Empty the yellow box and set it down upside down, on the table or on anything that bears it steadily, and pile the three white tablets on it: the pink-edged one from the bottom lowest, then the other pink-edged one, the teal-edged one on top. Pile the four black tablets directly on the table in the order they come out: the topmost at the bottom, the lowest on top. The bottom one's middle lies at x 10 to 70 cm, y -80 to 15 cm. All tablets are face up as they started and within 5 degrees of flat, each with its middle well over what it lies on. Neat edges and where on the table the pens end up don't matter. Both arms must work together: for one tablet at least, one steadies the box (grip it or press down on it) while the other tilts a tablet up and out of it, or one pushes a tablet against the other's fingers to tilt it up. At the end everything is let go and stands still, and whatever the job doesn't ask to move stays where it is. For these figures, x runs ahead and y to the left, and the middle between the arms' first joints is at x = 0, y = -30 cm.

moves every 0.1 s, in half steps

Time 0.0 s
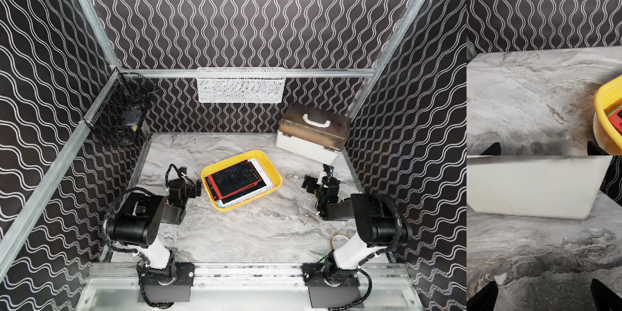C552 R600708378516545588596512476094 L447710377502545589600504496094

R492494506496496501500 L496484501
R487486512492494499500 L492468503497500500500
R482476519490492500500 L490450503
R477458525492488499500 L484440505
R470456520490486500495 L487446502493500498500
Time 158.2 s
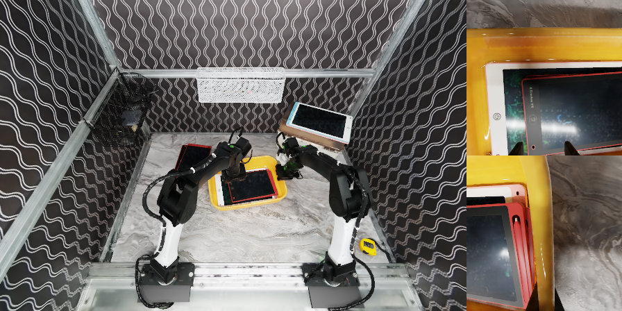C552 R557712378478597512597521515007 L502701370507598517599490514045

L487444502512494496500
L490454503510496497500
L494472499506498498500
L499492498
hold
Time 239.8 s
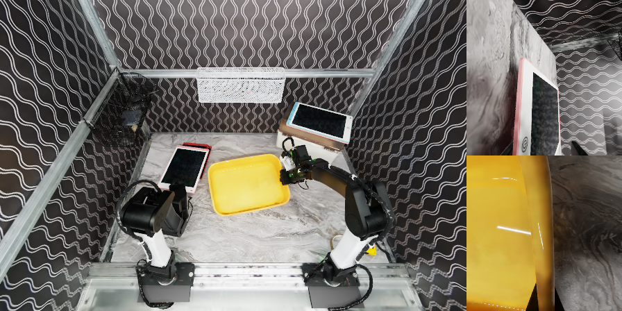C552 R558707375471589534594521525007 L434707369469529591505405532059

R470330659615478533494 L485530446464496505500
R470328656617478532494 L487538447460496507500
R474326651616480530494 L488540444462496506500
R476324647617480529494 L487530450465512514500
R478326643616482530494 L486522455469526521500
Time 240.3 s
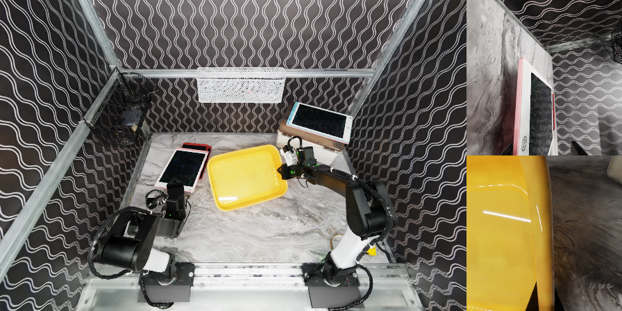C552 R556703387456571555589524539007 L434700366471531591507406534059

R477330635613480530494 L492518456471540532506
R477332625613480530494 L502520456472548536506
R481334617612480528494 L518520461474558545506
R485336606611482527494 L529516468475562549500
R489336598608484526494 L540520477472568556505
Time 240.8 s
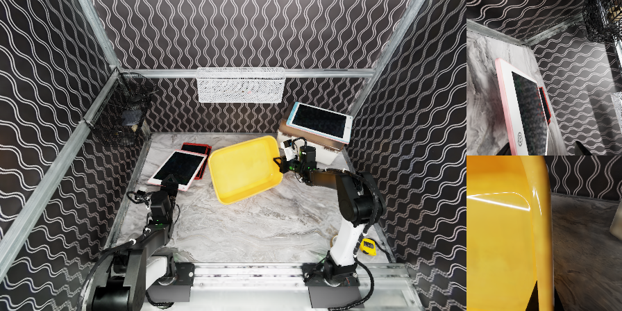C552 R552699401440543568580525555007 L432690363487525596536411528067

R493338590607484525494 L548522481472570559500
R495338586605486523494 L554516489473572561505
R499338581605488523494 L558504497476572561500
R504342562590494517494 L560502497476572558505
R510350540578498511494 L560506497477570555500
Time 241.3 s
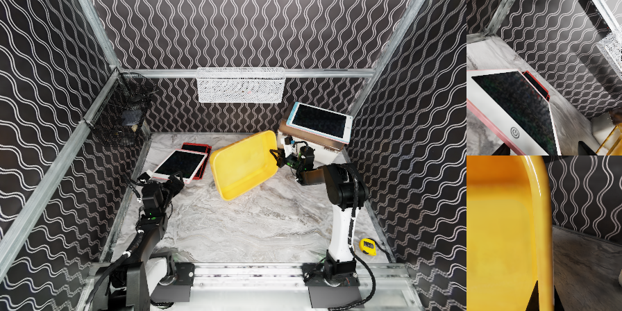C552 R549696412430516570572519567007 L440683365514530594573433511075

R515356524566502505494 L557508489479568551505
R516358521561504504494 L555512486478566547500
R516358521559504505494 L553512480480564543500
R516360521559504505494 L553510477481564542500
R513362520559504505494 L552506473483564538505
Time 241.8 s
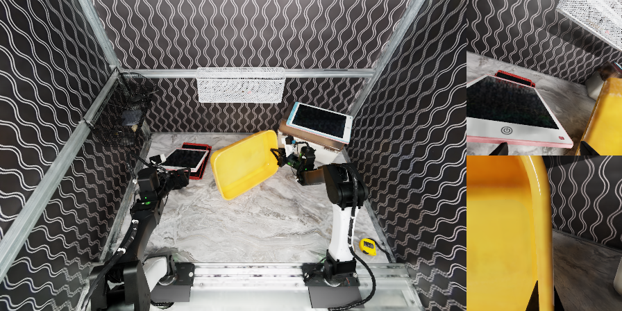C552 R550695413431514571572516567007 L449675368536538585589458481079

R508366517556502505494 L551504471485564534505
R500378510552500506494 L551508464485564529506
R497396502544500505494 L552512456483562528500
R498412497536500505494 L551506451485562524500
R498424497531500504494 L551500449489562521500
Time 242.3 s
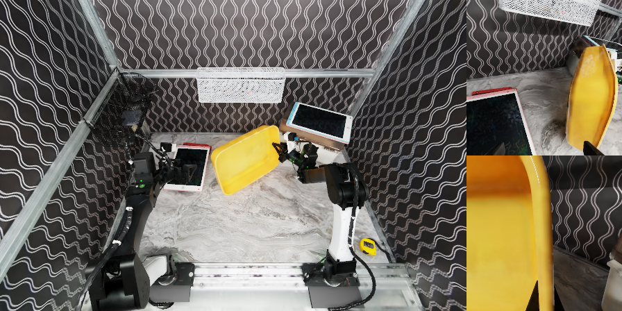C552 R551687415431504573573508568007 L456665369554543572584481449085

R498434497526500505494 L551494444492562516505
R499450496521500504494 L551492441492562513505
R500468497514500502494 L550486437494562509506
R499484498507500502494 L550480434495562506500
R499494498 L540498440490546500500
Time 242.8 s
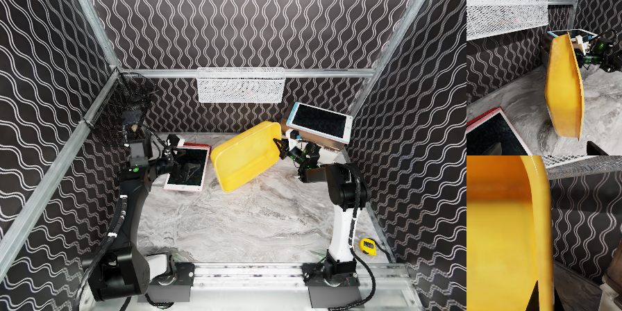C552 R551679415431495573573501569007 L463653366569544557564499423092

L529518445482530496500
L521536451475518494500
R500504500 L514536459475512494500
R500506500 L513532465477510493500
R500506500 L513530468477508493500
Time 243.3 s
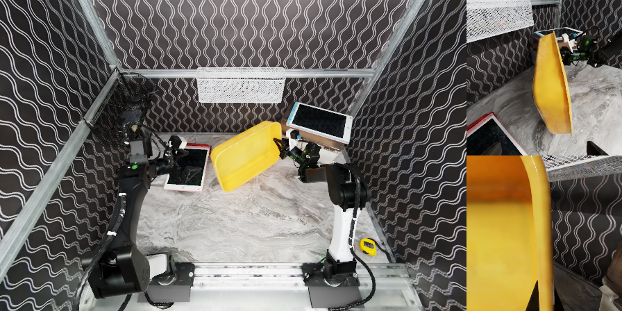C552 R551679415431494573573502569007 L465654363573545551557500418092

R500504500 L511528472477506493500
R500504500 L506524475481502494500
R500504500 L506520481484502495500
R500506500 L502514486488500497500
R500504500 L501512492492500499500
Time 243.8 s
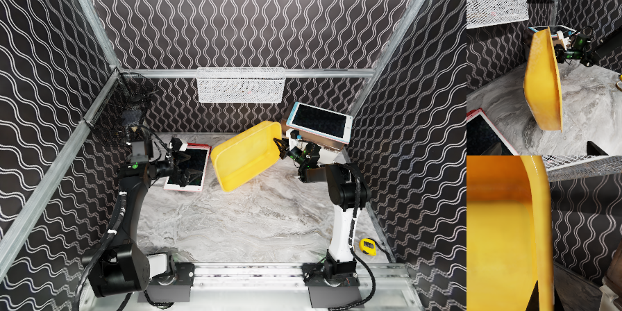C552 R551679415431494573573502569007 L466656360576546546555492417092

R500504500 L499510496
R500504500 L499506498
R500504500
hold
hold
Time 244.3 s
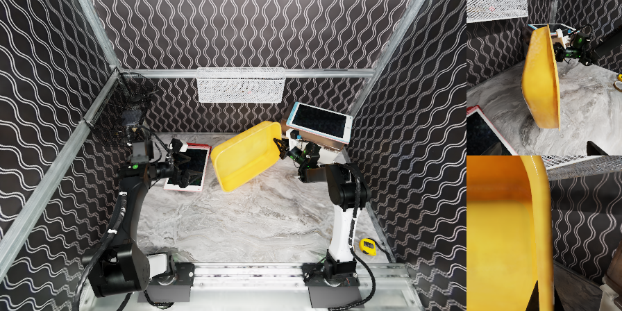C552 R551679415431495573573502569007 L466657359576547545555490417092

hold
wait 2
L523526517492498489500
L550554533482496476500
L560556540483496478500
L555534543491494484500
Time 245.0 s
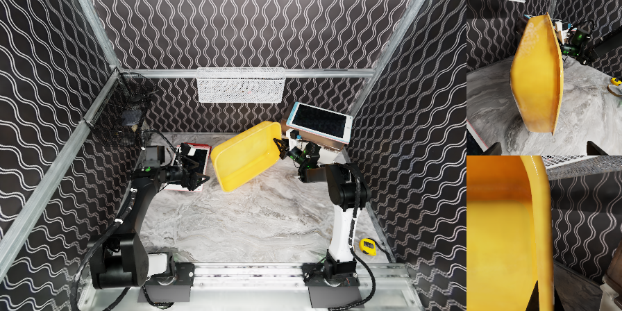C552 R551679415431495573573502569007 L474667361580546538553477418092

L542500546506492491500
L533492543509492496500
L525500539506490498500
L519506536503490500500
L517508532503490500500
